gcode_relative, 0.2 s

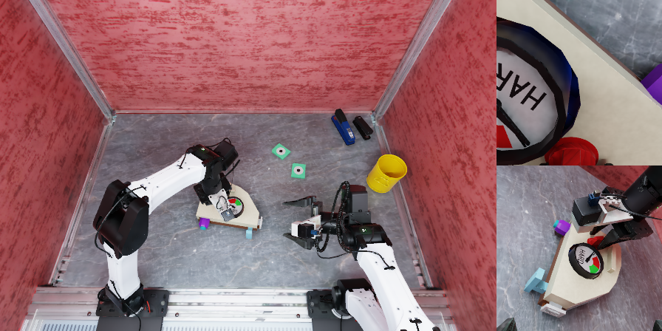R 194 -141 187, 23 91 -35, 83 1 55, 80. L 304 77 79, 1 0 -100, -50 87 -1, 35. Camera -83 -38 924, 52 1 -85, 1 -100 -1

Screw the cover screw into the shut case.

T1 G91 G1 X0.0 Y0.0 Z0.0 A0.0 B0.0 C0.0 S79.5
T2 G91 G1 X-0.2 Y0.4 Z10.2 A0.1 B0.0 C2.0 S35.2
